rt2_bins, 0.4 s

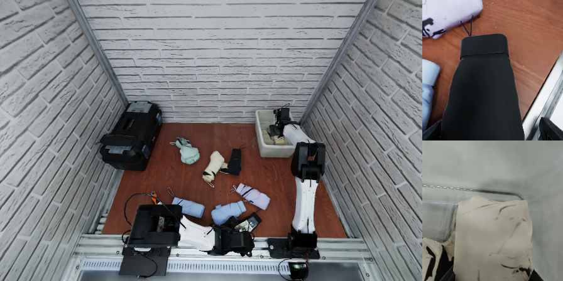R 615 -366 75, 59 -22 -77, -2 -96 27, 55. L 63 -107 17, 39 -55 -74, -83 -56 -1, 88. Camera -94 29 861, 62 1 -78, 1 -100 -1

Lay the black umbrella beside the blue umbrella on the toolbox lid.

0 128 128 127 127 128 128 72 128 129 126 129 128 127 206
